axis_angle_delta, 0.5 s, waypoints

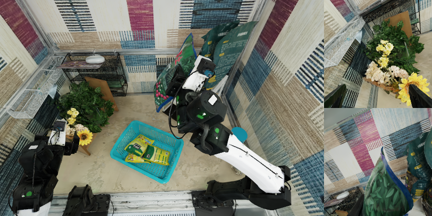R 279 -137 600, 98 -4 19, 4 -92 -38, 34. L 213 351 349, 92 26 -28, 10 -87 -48, 94. Camera -105 -58 893, 62 -1 -78, -3 -100 -1

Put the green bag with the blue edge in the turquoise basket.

right position: -7.6 -2.1 -0.7; rotation: 0.70 -0.18 0.69 13.6; gripper: 0.0
left position: 0.0 0.0 0.0; rotation: 0.63 0.43 0.65 0.7
